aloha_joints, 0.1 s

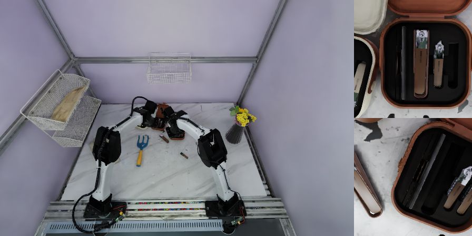R joints 34 125 107 -58 5 10, 405 -46 69, 23 6 -97, 39 -92 3, 30. L joints -24 128 107 -45 -6 -10, 493 99 66, 41 -8 -91, -22 -97 -1, 24. Camera -119 -56 883, 63 -1 -78, -1 -100 0
[-0.422, 2.235, 1.873, -0.784, -0.098, -0.172, 0.25, 0.589, 2.180, 1.866, -1.015, 0.085, 0.180, 0.32]

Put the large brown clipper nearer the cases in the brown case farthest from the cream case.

[-0.400, 2.033, 1.632, -0.700, -0.101, -0.177, 0.24, 0.619, 2.116, 1.784, -0.945, 0.015, 0.005, 0.33]
